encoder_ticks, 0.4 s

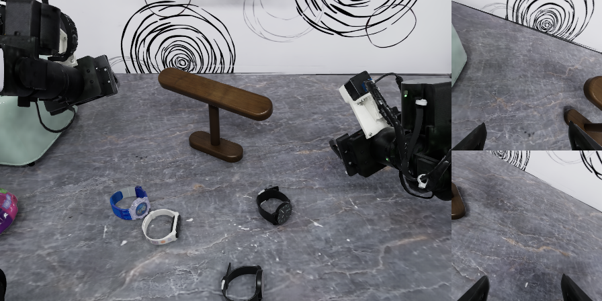R joints 13 72 20 25 -7 -19, 337 -205 119, 83 32 -46, 46 -86 24, 70. L joints -7 81 47 -3 1 -21, 408 257 166, 79 -11 -60, 10 -95 31, 81. Camera -198 -20 541, 76 5 -65, 5 -100 -2
2195,2866,2275,2328,1964,1837,70,1970,2967,2586,2015,2063,1804,81

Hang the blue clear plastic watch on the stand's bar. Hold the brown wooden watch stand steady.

2315,2874,2399,2083,1932,1706,56,1979,3097,2860,1673,2136,1640,76
